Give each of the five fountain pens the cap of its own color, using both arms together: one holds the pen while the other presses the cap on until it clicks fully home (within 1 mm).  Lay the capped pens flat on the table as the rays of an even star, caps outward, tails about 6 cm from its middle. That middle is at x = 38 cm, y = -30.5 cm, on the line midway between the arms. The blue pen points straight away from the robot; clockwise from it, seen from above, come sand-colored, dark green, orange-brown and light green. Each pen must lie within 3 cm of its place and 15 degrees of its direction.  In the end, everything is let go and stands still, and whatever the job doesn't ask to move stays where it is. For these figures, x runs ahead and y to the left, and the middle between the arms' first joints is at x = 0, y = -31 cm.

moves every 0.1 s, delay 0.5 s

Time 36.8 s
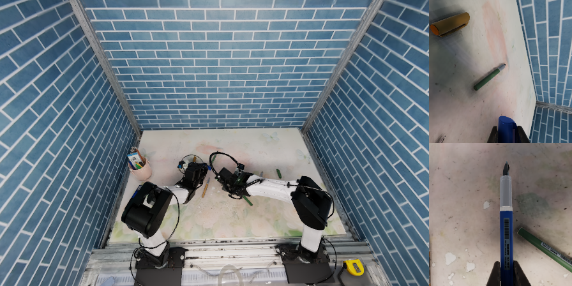C550 R523712352490587548596521482010 L491702377530541586528410533016

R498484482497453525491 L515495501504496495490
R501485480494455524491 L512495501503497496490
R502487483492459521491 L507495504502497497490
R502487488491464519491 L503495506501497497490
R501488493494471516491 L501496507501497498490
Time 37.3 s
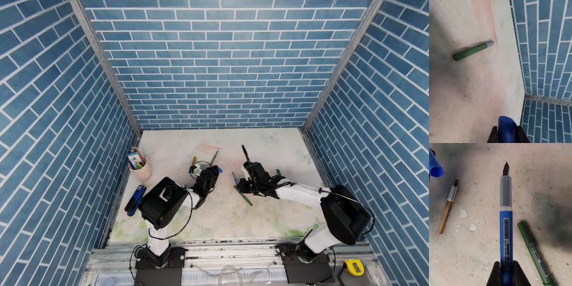C550 R531709349446579527584548527010 L503704374532533589523406527016

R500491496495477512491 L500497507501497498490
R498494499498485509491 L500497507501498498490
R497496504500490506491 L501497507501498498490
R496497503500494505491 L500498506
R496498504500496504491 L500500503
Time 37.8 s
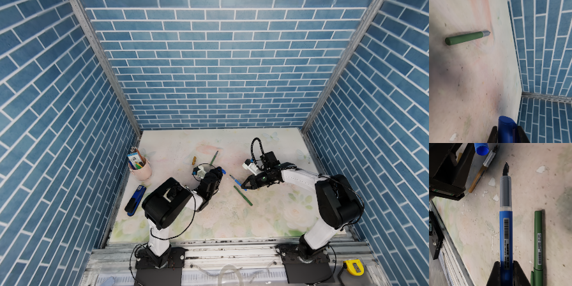C550 R536705349425566492554568550010 L506703373533531589521406525016

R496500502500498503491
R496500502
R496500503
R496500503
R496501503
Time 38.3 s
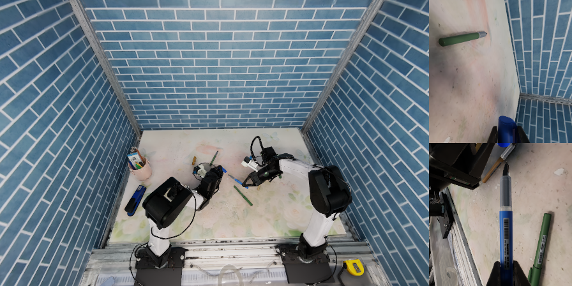C550 R536703350423561482544571555010 L507703374532530590520405525016

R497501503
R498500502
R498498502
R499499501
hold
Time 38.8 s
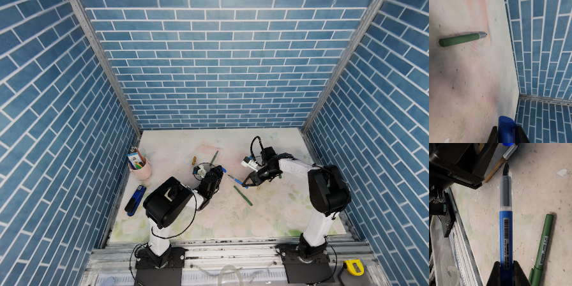C550 R536704349423560481543572554010 L507703375532530590519405525016

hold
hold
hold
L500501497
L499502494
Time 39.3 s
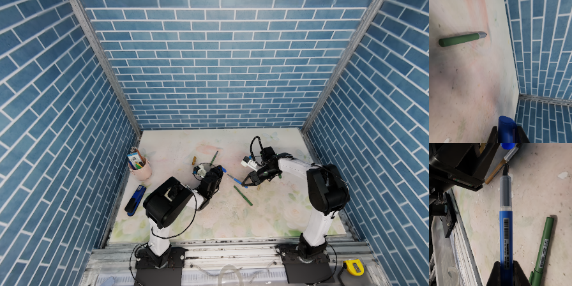C550 R535704350422559481542572555010 L507703375532530590519405525016

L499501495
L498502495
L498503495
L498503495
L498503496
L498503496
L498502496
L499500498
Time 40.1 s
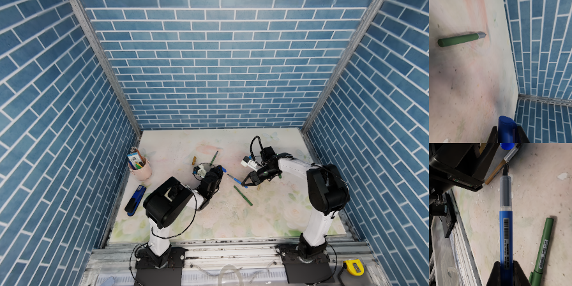C550 R535704350422559481542572555010 L507702375532529590519405524016

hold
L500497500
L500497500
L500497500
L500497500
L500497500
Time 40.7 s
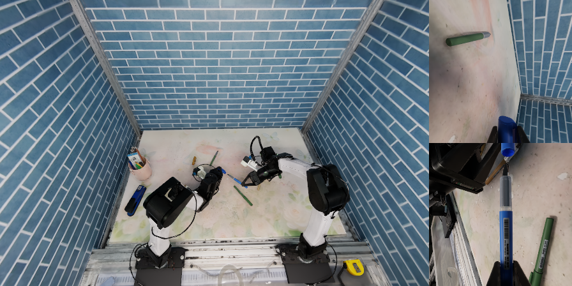C550 R535704350422559481542572555010 L506704373531531590520405525016

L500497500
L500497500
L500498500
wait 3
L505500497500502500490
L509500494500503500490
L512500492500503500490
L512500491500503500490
